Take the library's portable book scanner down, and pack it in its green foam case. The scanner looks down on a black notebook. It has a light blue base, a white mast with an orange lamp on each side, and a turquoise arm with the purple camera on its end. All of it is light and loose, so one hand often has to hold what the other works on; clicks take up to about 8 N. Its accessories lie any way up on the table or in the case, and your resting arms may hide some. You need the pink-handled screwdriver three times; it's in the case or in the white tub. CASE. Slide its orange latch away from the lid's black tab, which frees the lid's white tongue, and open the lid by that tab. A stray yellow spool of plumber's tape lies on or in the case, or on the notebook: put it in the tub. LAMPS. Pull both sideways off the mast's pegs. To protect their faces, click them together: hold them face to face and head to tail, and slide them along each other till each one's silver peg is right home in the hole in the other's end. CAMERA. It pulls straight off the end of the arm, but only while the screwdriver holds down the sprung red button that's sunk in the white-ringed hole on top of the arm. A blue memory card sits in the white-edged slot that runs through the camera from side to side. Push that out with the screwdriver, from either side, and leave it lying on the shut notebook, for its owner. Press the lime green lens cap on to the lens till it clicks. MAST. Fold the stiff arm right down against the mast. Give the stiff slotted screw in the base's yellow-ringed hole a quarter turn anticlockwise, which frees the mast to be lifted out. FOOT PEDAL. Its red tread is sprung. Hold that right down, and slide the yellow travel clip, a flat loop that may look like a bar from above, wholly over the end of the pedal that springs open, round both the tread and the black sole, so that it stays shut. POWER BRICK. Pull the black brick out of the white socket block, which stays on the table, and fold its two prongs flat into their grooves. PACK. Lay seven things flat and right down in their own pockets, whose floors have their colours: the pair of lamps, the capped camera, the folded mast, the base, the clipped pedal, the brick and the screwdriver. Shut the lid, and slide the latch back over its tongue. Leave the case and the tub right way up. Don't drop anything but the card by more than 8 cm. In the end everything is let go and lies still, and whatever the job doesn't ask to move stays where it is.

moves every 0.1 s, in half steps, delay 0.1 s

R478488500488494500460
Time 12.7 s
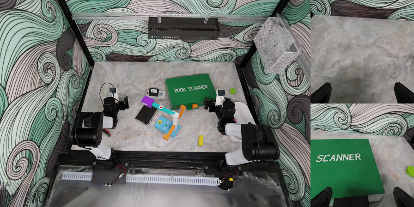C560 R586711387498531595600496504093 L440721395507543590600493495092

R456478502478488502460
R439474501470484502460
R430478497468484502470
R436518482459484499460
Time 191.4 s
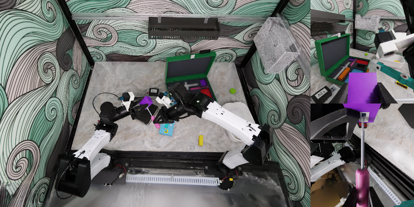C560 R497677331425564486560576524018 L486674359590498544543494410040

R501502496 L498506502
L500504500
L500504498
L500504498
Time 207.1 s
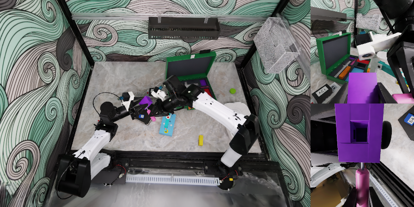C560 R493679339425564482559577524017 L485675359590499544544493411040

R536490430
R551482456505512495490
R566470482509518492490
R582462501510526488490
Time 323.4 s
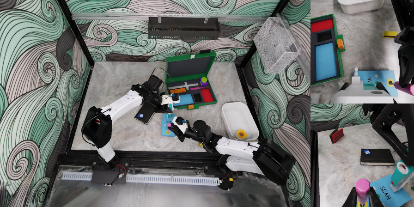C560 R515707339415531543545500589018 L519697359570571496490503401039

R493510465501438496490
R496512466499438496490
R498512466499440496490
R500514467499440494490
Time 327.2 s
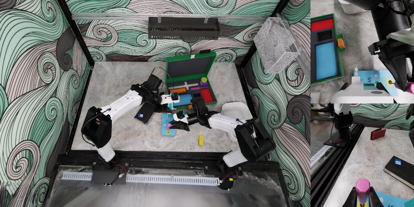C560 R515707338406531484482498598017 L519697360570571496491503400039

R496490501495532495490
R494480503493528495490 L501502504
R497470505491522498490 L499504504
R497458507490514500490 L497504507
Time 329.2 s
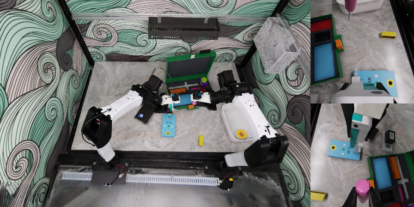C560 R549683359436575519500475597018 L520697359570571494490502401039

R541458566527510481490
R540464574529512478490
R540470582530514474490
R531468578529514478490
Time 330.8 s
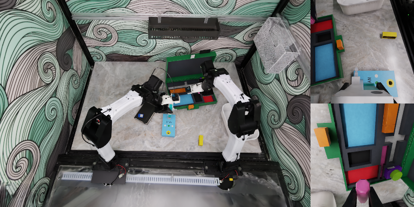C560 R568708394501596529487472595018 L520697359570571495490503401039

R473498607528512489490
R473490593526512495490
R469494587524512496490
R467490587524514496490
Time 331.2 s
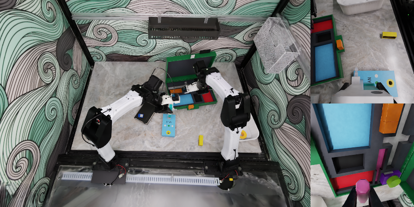C560 R567716402512595528484474595017 L520697359570571495490503401039

R466494588524514496490
R465498576520512496490
R474486556518512501490
R478480547517512505490
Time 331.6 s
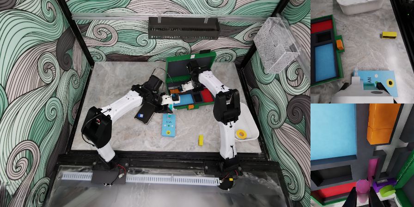C560 R564723410521594528482476595017 L520697359570571495490503401039

R479476541518510509490
R477480541516510509490
R475484539516510511490
R475482539516510511490
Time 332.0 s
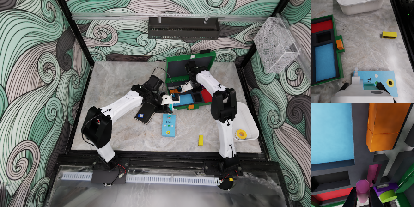C560 R565726412524594526481478596017 L520697359570571495490503401039

R474480537516510511490
R473476540516510511490
R473478540518510511490
R472476536519508513490
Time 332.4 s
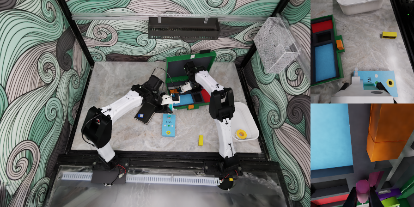C560 R565728413525594523481481596017 L520697359570571495490503401039

R473476531519508513490
R471476532517508513490
R471476532517508513490
R473476531517508515490
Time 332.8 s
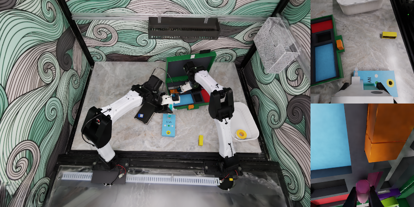C560 R565729413526594523481481596017 L520697359570571495490503401039

R473476531519508515490
R475476529517508513490
R477476527514506512490
R483480519512504508490
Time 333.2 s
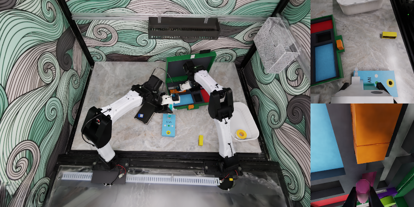C560 R563727415524593527484477596018 L520697359570571495490503401039

R493492507505502505490
hold
R503502495
R505502495
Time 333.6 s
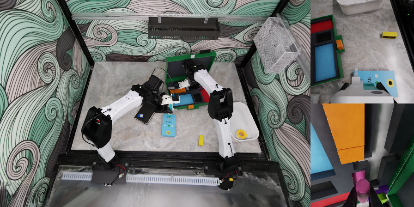C560 R561725417521593530487472595017 L520697359570571495490503401039

R505502495
R505502495
R504500497
R504496499
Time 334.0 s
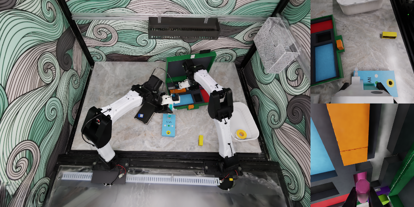C560 R561726417522593529487473595017 L520697359570571495490503401039

R502494502
R502494502
R502494502
R509498502502502498490
R513500504
R513502506499504496490
R511504504
R509508506
R509514504
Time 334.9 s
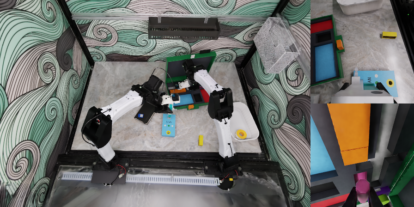C560 R561726417522593529487473595017 L520697359570571495490503401039

R509516504497502496490
R509518504
R509522506495502497490
R507520507
R507516505
R508514500
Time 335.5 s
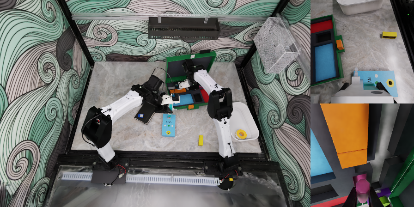C560 R561727417522593529487474596017 L520697359570571495490503401039

R506512501
R506512501
R506512501
R506510501
R506508501
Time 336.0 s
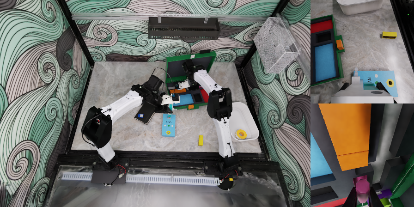C560 R562728417522593528487475596017 L520697359570571495490503401039

R504502501
hold
hold
hold
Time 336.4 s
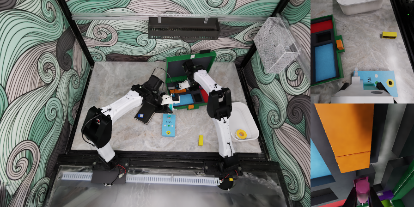C560 R562729418523593527487475596017 L520697359570571495490503401039

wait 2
R502502500
R504506499
R506506501
R508506500498500498490
R508506500
R508506500
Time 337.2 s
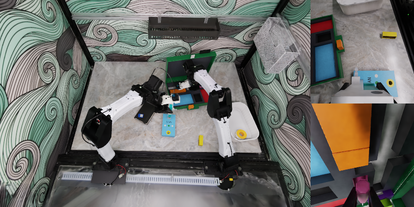C560 R563729418524593527488475596017 L520697359570571495490503401039

R502506500499498496490
R496506499
R494508499
R498506498
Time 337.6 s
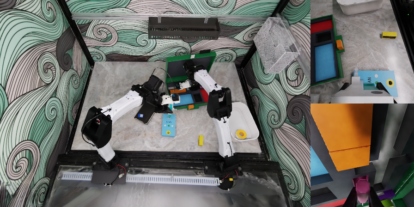C560 R564729418524593527488476596017 L520697359570571495490503401039

R500506500
R500508500
R500506500
R500506500
R500506500
R500504500
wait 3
R502502500500498498514 L500500500500500500527
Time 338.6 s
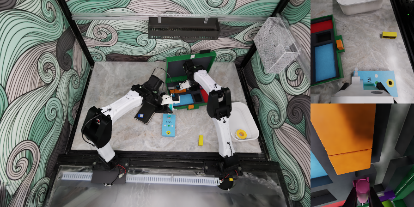C560 R564730418525593527488476596018 L520697359570571495490503401039

R502502500500498498510 L500500500500500500527
R502502498500500498507 L499500496498500500519
R500506490 L499502492494500499500
R500504490 L498502490494502499500
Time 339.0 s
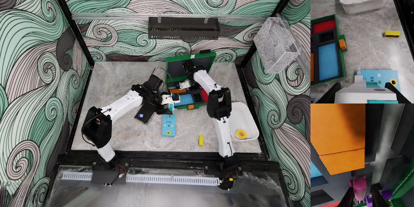C560 R564730419525592528487474596027 L520697360570572498490506401065

R500504490 L500502490494502499500
R500504490 L498502490494502499500
R493476483 L476480492494502499500
R483446477 L454458492494502499500
R477420466499504506500 L434452494493496497493
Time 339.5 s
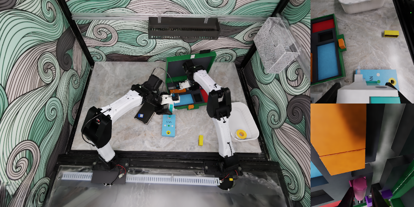C560 R564729419526592528487474596027 L518697360569572496490504401065

R472396458504508511500 L422450488495494495493
R467378465513512516500 L423456478495494495500
R465358474522516522500 L419480470489490494495
R462356472525520526500 L416506467482484493495
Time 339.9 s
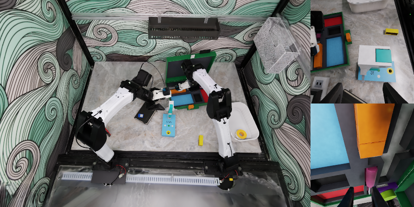C560 R562723412528593523489479597027 L507690363571570500497504400058

R462362472526522528500 L415520467478480492500
R466392480523516526500 L442510472484486493500
R467392478524518528500 L453504478486486490482
R469390473524520530500 L458506479482484489482
